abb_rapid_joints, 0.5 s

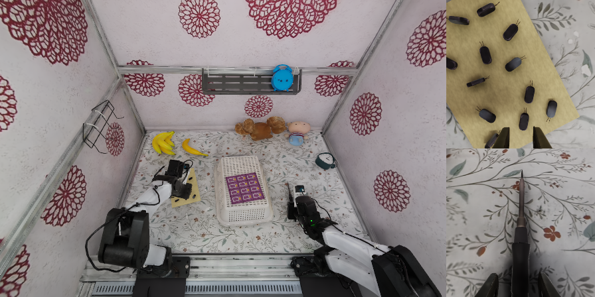R joints 21 60 9 3 15 16, 252 -257 23, 72 -1 -69, -1 -100 1, 35. L joints -8 82 47 -34 2 4, 300 256 62, 35 -9 -93, -23 -97 1, 21. Camera -126 81 886, 64 -1 -77, -1 -100 1
T_ROB_R: MoveAbsJ [20.8,60.2,9.1,3.5,15.4,15.5], vmax, fine, tool0;
T_ROB_R: g_MoveTo 35.2;
T_ROB_L: MoveAbsJ [-8.1,82.1,46.5,-33.6,2.2,3.9], vmax, fine, tool0;
T_ROB_L: g_MoveTo 21.5;

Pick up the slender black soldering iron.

T_ROB_R: MoveAbsJ [20.7,67.1,6.0,16.4,16.4,15.7], vmax, fine, tool0;
T_ROB_R: g_MoveTo 34.1;
T_ROB_L: MoveAbsJ [-7.7,85.0,43.3,-25.5,6.0,13.4], vmax, fine, tool0;
T_ROB_L: g_MoveTo 20.3;
